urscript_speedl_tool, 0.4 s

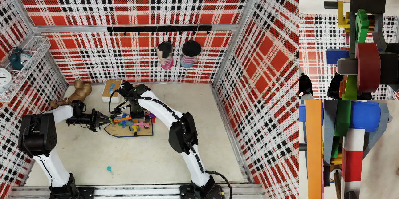R -76 724 493, -10 97 22, -14 -23 96, 0. L -227 731 463, 98 20 5, -6 2 100, 12. Camera 879, 0 77 64, 100 1 0

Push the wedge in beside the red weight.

speedl(in_tool([0.001, 0.001, -0.002, -0.01, 0.01, 0.00]), a=5) # right
rq_move(255) # right
speedl(in_tool([0.017, -0.005, 0.009, -0.01, 0.00, 0.01]), a=5) # left
rq_move(255) # left
